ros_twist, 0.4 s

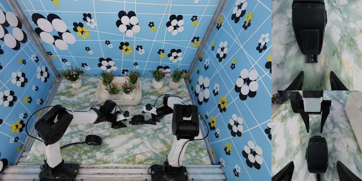R 305 -171 84, -9 85 -51, 99 10 -1, 76. L 286 -39 28, 4 -72 -69, -100 -8 2, 47. Camera -101 -96 873, 62 -1 -78, 2 -100 3

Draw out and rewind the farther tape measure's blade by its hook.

right_twist: {linear: {x: 0.000, y: 0.023, z: -0.039}, angular: {x: 0.00, y: 0.00, z: -0.01}}
right_gripper: {position: 0.076}
left_twist: {linear: {x: 0.004, y: -0.016, z: -0.015}, angular: {x: 0.00, y: 0.00, z: 0.00}}
left_gripper: {position: 0.046}
